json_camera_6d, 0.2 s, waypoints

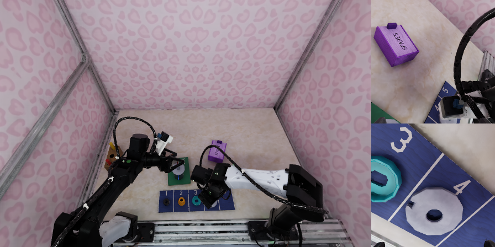R 120 336 785, 1 64 77, 76 -51 41, 80. L -35 151 746, 90 5 44, 42 23 -88, 79. Camera 884, -1 -64 -77
{"right": {"position": [0.120, 0.336, 0.785], "rotation": [-0.652, -0.582, 0.486, 0.759, -0.507, 0.410], "gripper": 0.080}, "left": {"position": [-0.035, 0.151, 0.746], "rotation": [0.148, -0.973, -0.179, 0.420, 0.225, -0.879], "gripper": 0.079}}

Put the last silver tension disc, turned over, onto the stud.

{"right": {"position": [0.120, 0.337, 0.786], "rotation": [-0.655, -0.580, 0.485, 0.756, -0.508, 0.413], "gripper": 0.080}, "left": {"position": [-0.027, 0.129, 0.715], "rotation": [0.027, -0.740, -0.672, 0.087, 0.672, -0.736], "gripper": 0.080}}
